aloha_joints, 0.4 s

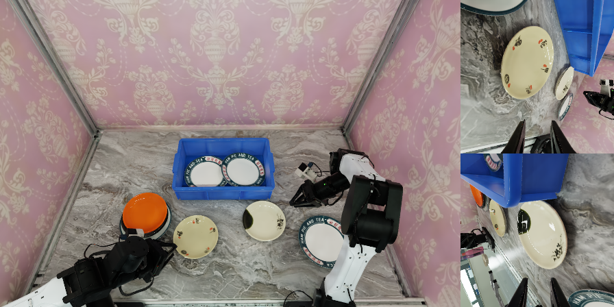R joints -14 111 79 -77 -43 -31, 308 -261 101, -8 73 -68, 13 -67 -73, 24. L joints -55 34 22 -29 -8 -100, 150 126 114, 53 -54 -66, 50 -43 75, 28. Camera -118 -49 887, 63 0 -78, 0 -100 -1
[-0.958, 0.592, 0.377, -0.515, -0.138, -1.740, 0.29, -0.242, 1.944, 1.379, -1.340, -0.752, -0.545, 0.26]

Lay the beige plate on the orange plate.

[-0.954, 0.600, 0.345, -0.514, -0.186, -1.744, 0.30, -0.244, 1.979, 1.403, -1.379, -0.720, -0.562, 0.26]
